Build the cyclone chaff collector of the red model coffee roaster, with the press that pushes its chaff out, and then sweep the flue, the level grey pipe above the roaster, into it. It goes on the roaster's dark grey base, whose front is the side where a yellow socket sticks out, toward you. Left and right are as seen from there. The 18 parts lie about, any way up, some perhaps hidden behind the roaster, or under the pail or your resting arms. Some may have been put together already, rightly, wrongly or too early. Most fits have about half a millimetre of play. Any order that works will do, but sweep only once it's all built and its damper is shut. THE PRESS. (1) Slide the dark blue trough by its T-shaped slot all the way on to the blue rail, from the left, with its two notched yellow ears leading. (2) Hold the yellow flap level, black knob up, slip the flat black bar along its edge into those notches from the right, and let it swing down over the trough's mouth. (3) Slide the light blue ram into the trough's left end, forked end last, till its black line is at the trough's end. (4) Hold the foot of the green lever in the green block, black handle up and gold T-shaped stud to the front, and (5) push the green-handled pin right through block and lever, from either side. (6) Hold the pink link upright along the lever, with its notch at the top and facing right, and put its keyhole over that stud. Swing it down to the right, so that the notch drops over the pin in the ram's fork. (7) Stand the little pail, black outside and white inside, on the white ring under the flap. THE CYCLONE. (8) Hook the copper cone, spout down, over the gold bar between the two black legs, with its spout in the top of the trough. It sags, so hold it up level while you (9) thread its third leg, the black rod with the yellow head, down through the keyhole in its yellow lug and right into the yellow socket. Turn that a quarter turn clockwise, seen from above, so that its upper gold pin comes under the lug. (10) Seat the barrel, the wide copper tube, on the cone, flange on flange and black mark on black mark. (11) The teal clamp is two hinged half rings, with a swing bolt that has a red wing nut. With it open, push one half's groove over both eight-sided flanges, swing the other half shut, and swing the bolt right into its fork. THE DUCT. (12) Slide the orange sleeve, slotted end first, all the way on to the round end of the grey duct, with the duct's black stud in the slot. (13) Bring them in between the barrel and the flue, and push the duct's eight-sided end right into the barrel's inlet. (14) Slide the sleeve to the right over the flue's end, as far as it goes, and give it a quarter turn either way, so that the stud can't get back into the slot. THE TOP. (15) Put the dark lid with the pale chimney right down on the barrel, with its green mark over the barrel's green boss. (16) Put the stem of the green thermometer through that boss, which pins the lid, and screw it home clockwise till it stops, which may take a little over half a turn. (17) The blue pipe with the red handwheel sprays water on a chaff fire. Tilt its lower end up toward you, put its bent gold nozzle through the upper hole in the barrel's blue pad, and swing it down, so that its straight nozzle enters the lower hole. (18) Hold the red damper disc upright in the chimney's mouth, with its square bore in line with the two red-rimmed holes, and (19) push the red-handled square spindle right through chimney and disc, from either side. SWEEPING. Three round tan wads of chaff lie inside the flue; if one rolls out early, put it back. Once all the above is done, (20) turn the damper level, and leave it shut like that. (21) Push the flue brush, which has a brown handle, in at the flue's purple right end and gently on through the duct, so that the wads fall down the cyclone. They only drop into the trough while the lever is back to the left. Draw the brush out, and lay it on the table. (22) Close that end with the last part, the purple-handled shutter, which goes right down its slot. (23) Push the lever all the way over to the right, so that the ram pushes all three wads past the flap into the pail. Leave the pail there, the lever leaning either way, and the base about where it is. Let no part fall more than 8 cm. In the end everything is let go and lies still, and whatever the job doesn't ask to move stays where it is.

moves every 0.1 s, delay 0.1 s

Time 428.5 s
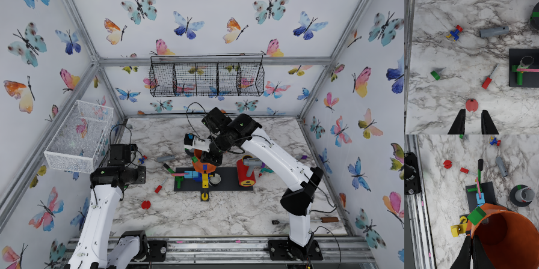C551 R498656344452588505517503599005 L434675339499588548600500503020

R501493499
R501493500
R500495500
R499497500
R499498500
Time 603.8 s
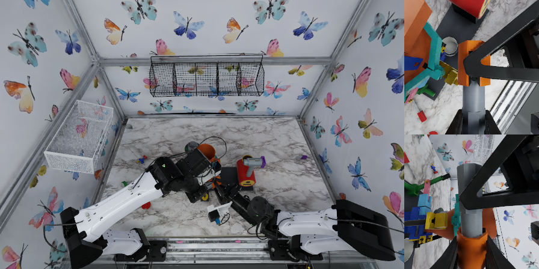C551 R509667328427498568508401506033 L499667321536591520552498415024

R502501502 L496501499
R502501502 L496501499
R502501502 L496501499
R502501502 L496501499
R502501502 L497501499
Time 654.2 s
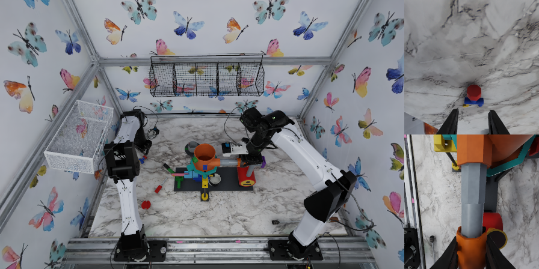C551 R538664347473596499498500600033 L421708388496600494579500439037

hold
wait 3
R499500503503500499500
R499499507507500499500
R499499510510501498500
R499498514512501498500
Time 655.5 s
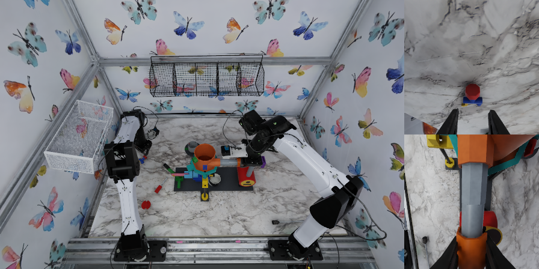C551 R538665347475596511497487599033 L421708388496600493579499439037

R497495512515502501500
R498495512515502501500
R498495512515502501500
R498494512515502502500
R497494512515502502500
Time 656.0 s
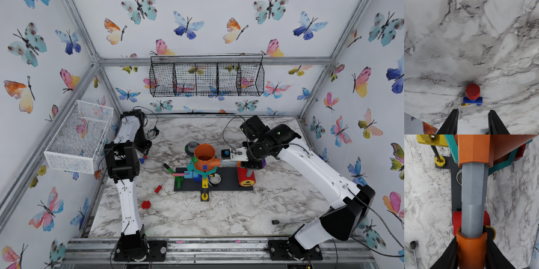C551 R538665347475594524497475597033 L421708388495600493579499439037

R497493512514502502500
R497493511514502502500
R497493511514503502500
R497492511515502502500
R497492511515503502500
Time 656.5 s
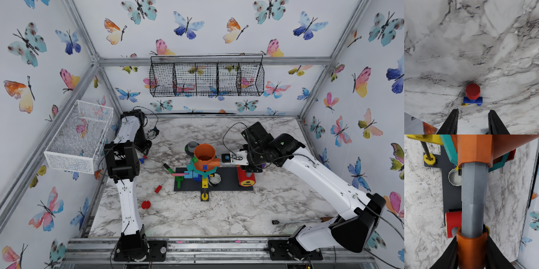C551 R538664347475590536497462592033 L421708388495600493579499439037

R497491511515503502500
R497491511515503503500
R497491511515503503500
R497490510515502503500
R497490510514502503500
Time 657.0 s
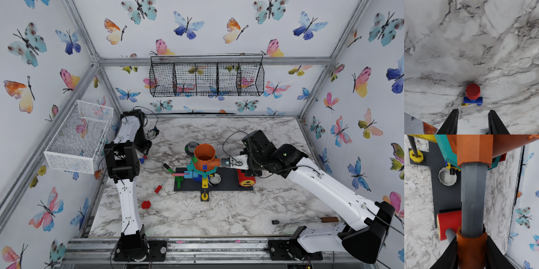C551 R538664348475583549497448586033 L421708388495600493579499439037

R497490510514502503500
R497489509515502503500
R497489509515502503500
R497489509515502503500
R497489509514502503500
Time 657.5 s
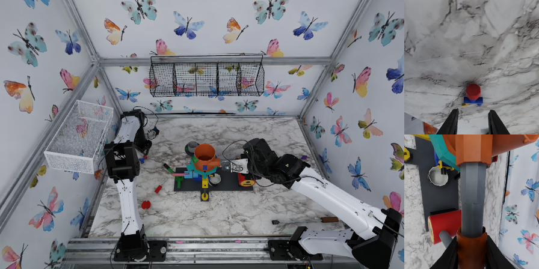C551 R538664348475576560498437578033 L421708388495600493579499439037

R497489508514501503500
R497488508514501502500
R497488507514501503500
R497488507514501503500
R497487508514501503500
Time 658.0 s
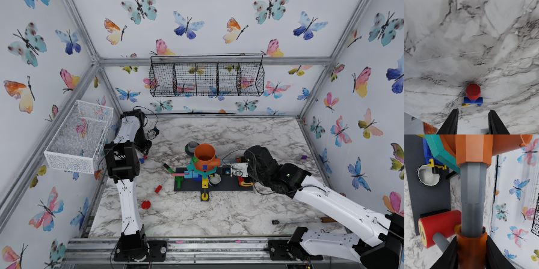C551 R538664348475567570499427569033 L421708388495600493579499439037

R497487507513502503500
R497487507513502503500
R498487506513501503500
R498487506513501504500
R497487506513501504500
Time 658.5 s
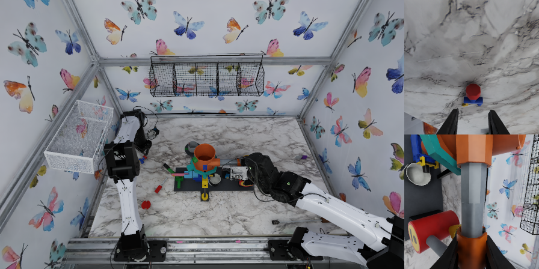C551 R538664348475558578499420559033 L421708388495600493579499439037

R497487506513501504500
R498487506513501503500
R497487505512501503500
R497487505512501503500
R497487504511501504500
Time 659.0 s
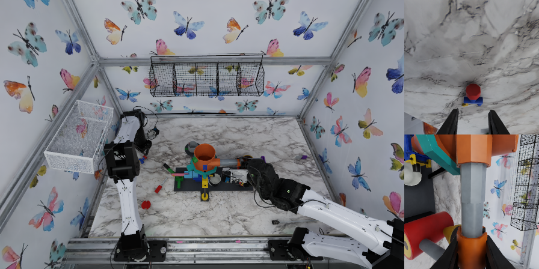C551 R538664348474548584499413550033 L421708388495600493579499439037

R498487504511501504500
R497486504511501504500
R498486504511501504500
R498486504511501504500
R498486504511501504500
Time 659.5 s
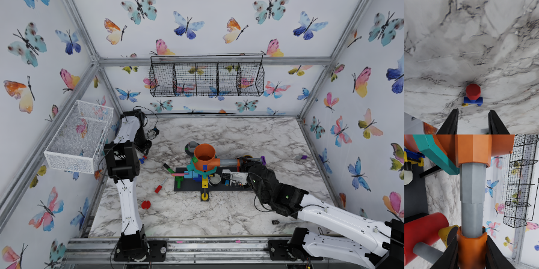C551 R538664348475540588499409541033 L421708388495600493579499439037

R498487503511500504500
R498487503510500504500
R498486503510500504500
R498486502510501504500
R498486502510501504500
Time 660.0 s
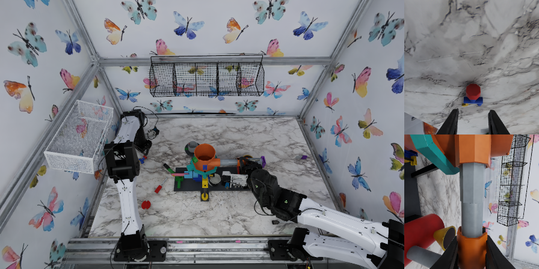C551 R538663348474531591499405532033 L421708388495600493579499439037

R498486502510501505500
R499486503510501504500
R499486502510501504500
R499486502509500504500
R499487502509500504500
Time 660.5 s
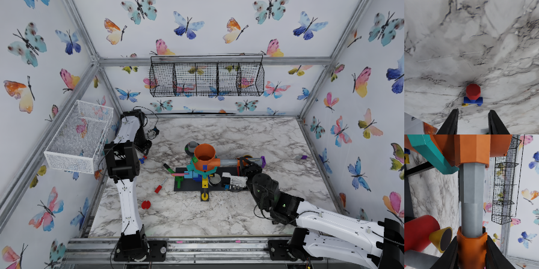C551 R538663348474523594500403524033 L421708388495600493579499439037

R499487502509500504500
R499486502509501504500
R499486502509501504500
R499486502509501504500
R499486502509501504500
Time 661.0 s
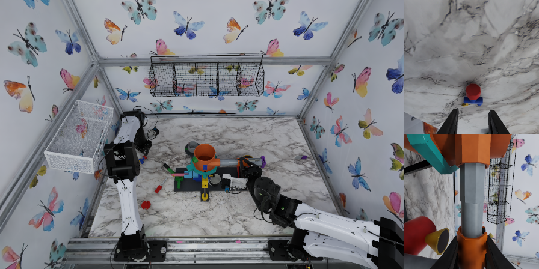C551 R538663348473516595499401517033 L421708388495600493579499439037

R499486502509501504500
R500487501508501504500
R500487501508501504500
R500487501508501504500
R500487501508501504500
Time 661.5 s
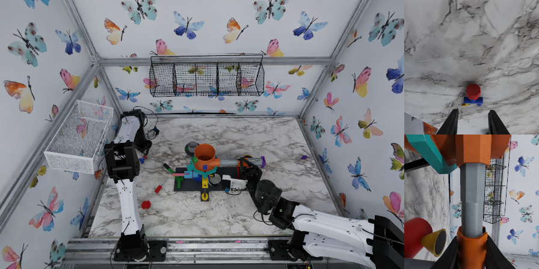C551 R538663348473510596499401510033 L421708388495600493579499439037

R500487501508501504500
R500487501508501505500
R500487501508501504500
R500488501507501504500
R500491501506501503500
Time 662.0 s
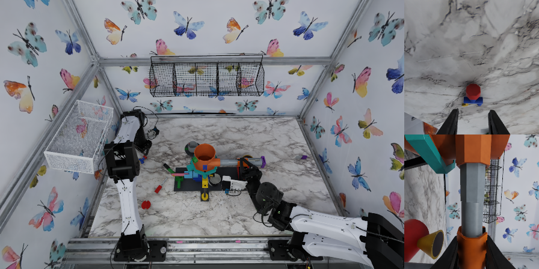C551 R538663348473505596499400505033 L421708388495600493579499439037

R500494501504501501500
R500497501503501500500
R500497501
R500497501
R500497501
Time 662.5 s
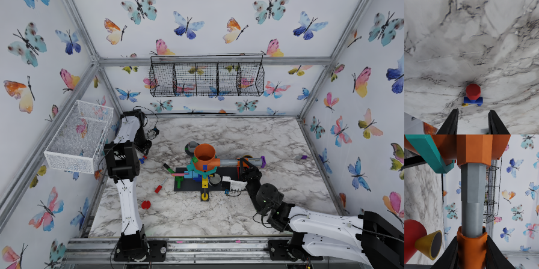C551 R538663348473503596499400502033 L421708388495600493579499439037

R500497501
R500497501
R500497500
R500497500
R500497500
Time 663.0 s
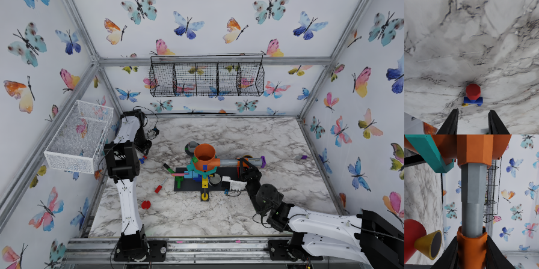C551 R538663348473502596499400501033 L421708388495600493579499439037

R500497501
R500497500
R499497500
R499498500
R500498500
R500497500
R500498500
R499498500
R499498500
R499498500
R500498500
R500498500
R499498500
R499498500
R500498500
R500498500
R500498500
R500498500
R500498500500500500514
R499499500500500500514
R499499500500500500509
hold
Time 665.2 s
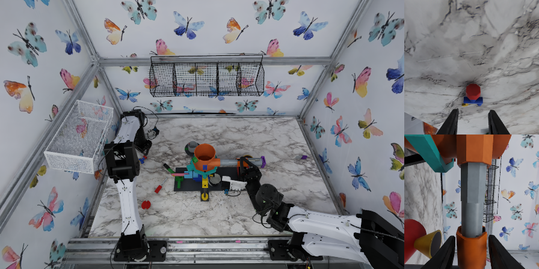C551 R538663349474502596499400501046 L421708388495600493579499439037

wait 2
L499502501
L499505503501500500500
L499507505502500500500
L499509506503501500500
L499508507503500500500
L499508506
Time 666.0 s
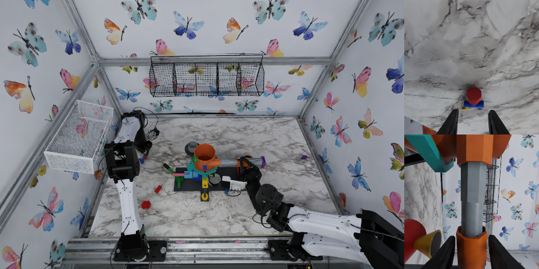C551 R538663349474502597499400501046 L421711388495600494579500439037

L499507505
L500509502501500499500
L500508502
L499507502
L499509501500500499500
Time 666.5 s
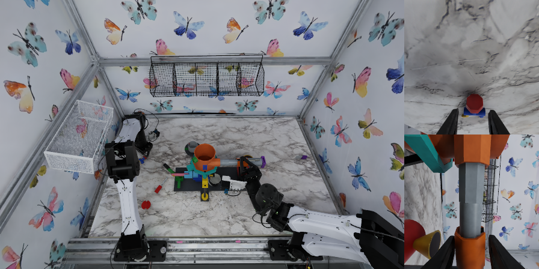C551 R538663349474502597499400501046 L421714389495600495579500439037

L499510500
L499509501
L499511499499501499500
L499511498
L499511499
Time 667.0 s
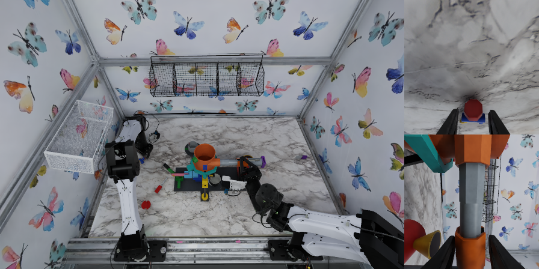C551 R538663349474502597499400501046 L421716388495600494579500439037

L499509499
L499505501
L499503502
L499503501
L499503501
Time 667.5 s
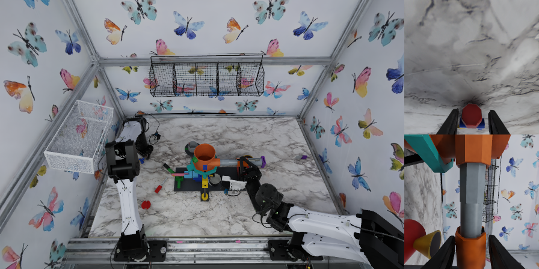C551 R538663349474502597499400501046 L421718387495600493579500439037

L499502501
L499502501
L499502501
L499502500
hold
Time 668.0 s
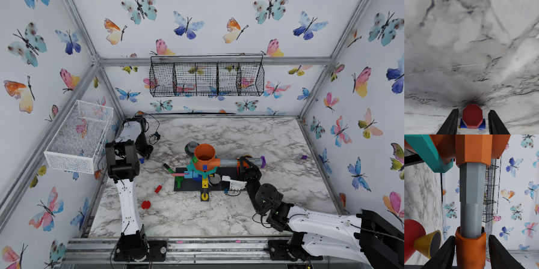C551 R538663349474502597499400501046 L421718388496600494579499438037

hold
hold
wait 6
L500501500499499500474
L500502500499499500474
L500501500499500500487
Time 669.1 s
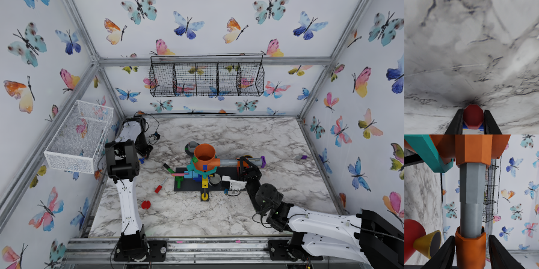C551 R538663349474502597499400501046 L421718388496600494579499438023

L500501500499500500491
L500501500499500500491
L500501500499500500491
hold
hold
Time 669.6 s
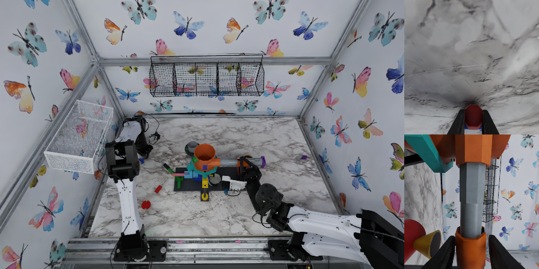C551 R538663349474502597499400501046 L421718388496600493579499438021

hold
hold
R507504491499502498500 L501488493497500500490
R513508481498505496500 L503476486494500499490
R514507474498503496500 L503471496499500499490
R515509473498502496500 L503470510506500499490
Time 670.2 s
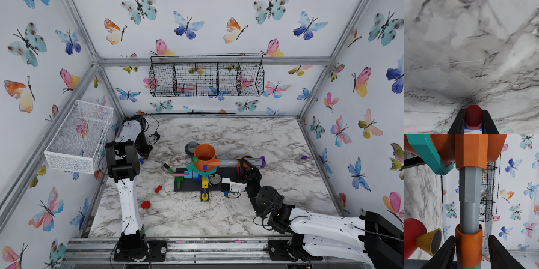C551 R538661344473501596499400501046 L421715386497599490579496438021

R512514480497500495500 L512468508513503495490
R507516484497498494500 L521464500518507491490
R505520488496496493500 L527457487518510489490
R504522489496495492500 L528447486520511489490
R503523490495494492500 L528446488520512490490
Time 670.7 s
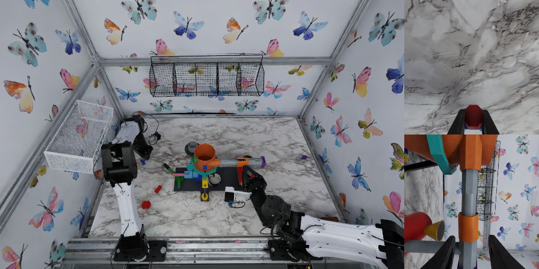C551 R539662338471503596496400502046 L425710382505600496576494435021

R501521492496494493500 L522458490516510492490
R499521488495490493500 L523465485513510492490
R498521484494487493500 L525466481513511491490
R497521480493484493500 L528462474513512490490
R497521483494487493500 L524462481513510492490
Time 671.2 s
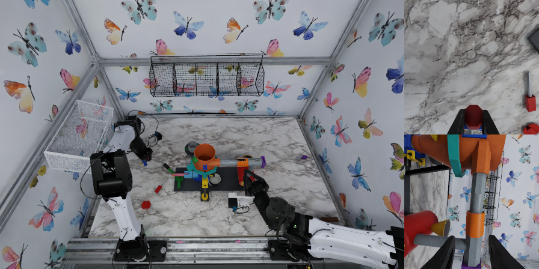C551 R540664334462508592492400505046 L432700373516599506569494428021

R493519484494486495500 L525461482515511492490
R490513485495485498500 L527464478514512491490
R488507484496483500500 L529464471514513489490
R490505487497485501500 L525466478513511491490
R482493494497483505500 L530462474516513489490
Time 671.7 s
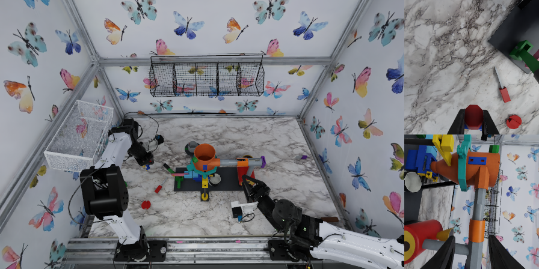C551 R537664329447511584490401507046 L440690364527595515560495420021

R473483501498479508500 L537459466517515487490
R466485511496481506500 L540458462518517485490
R463485515496482506500 L541456466520517485490
R466488513497485505500 L535463474518515487490
R478488506499489505500 L536468475517515487490
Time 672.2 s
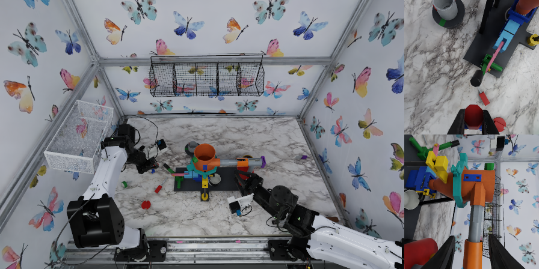C551 R529663334434516573490401513046 L450678352542587525548502412021

R488487499501492506500 L536468475519515486490
R495484496503495506500 L531472480517513488490
R498487498503497505500 L533468481520514488490
R499489500502499505500 L536466483523515487490
R500489500502499504500 L530473486519513489490
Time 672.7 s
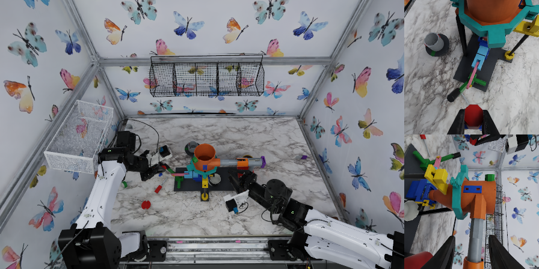C551 R524663334428516567490401514046 L462670344558575531534512407021

R501491500502500504500 L531470487521513488490
R501494500 L534469488523514488490
R500496500 L540468485526516486490
L542464484528517485490
R500503500 L543463485528516483490
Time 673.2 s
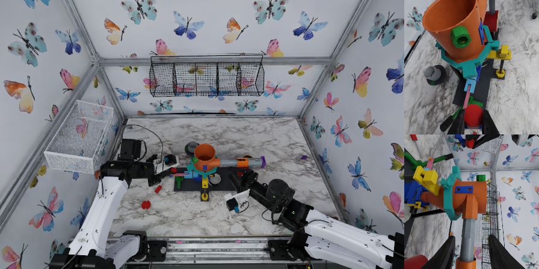C551 R524660335427512568494401512046 L473664338571562534522526406021

R500503500 L544463485528516482490
R500503500 L532469490521511486490
R500503500 L531468490521511485490
R500503500 L534467488522512483490
R501504500 L528473488519510486490
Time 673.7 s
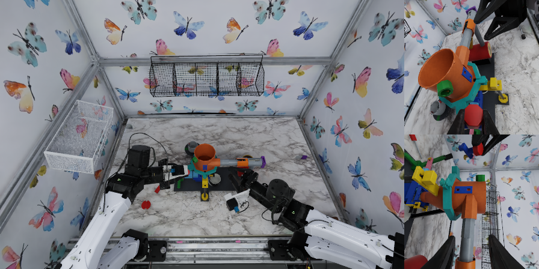C551 R524660335427512568495401512046 L486659333584544532512543410021

R501503500 L527471486518510486490
R500503500 L526470487518509485490
R500503500 L526477484516510486490
R500503500 L525481484513509487490
R500503500 L519481488511507488490
